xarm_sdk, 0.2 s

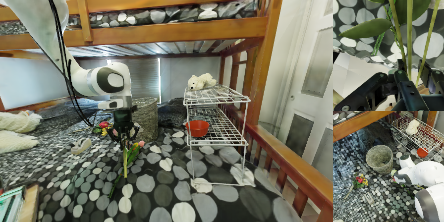R 424 111 159, -11 -19 -98, 85 -52 0, 25. Camera 241 -387 476, 61 73 -30, 76 -64 -1
arm.set_servo_cartesian([423.7, 111.5, 158.8, 179.8, 12.5, 58.7])
arm.set_gripper_position(246)

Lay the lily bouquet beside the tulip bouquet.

arm.set_servo_cartesian([459.7, 84.7, 154.9, 179.9, 14.0, 51.1])
arm.set_gripper_position(0)
